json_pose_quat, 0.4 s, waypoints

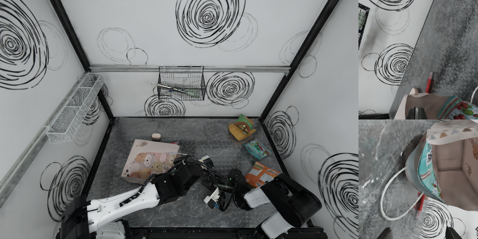R 240 -58 79, 34 89 -31, 9 30 95, 53. L 275 21 253, 88 -21 -42, -47 -39 -79, 4. Camera -75 64 892, 67 0 -74, 0 -100 1
{"right": {"position": [0.240, -0.058, 0.079], "rotation": [0.113, 0.138, 0.797, 0.577], "gripper": 0.053}, "left": {"position": [0.275, 0.021, 0.253], "rotation": [0.218, -0.673, 0.510, -0.490], "gripper": 0.004}}

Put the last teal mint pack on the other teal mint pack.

{"right": {"position": [0.231, -0.052, 0.088], "rotation": [0.114, 0.075, 0.787, 0.602], "gripper": 0.052}, "left": {"position": [0.273, 0.018, 0.253], "rotation": [0.206, -0.672, 0.512, -0.494], "gripper": 0.000}}
